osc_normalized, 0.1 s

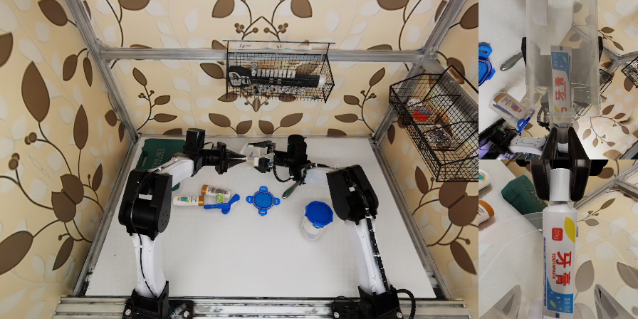R 524 28 129, 28 95 -12, 59 -8 80, 71. L 455 62 184, 20 -94 -27, 59 -10 80, 12. Camera -134 67 885, 64 1 -77, 1 -100 0

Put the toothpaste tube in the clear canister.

[0.000, 0.000, 0.000, 0.000, 0.000, 0.000, -0.29, 0.000, -0.001, -0.004, 0.000, 0.000, 0.000, 0.85]
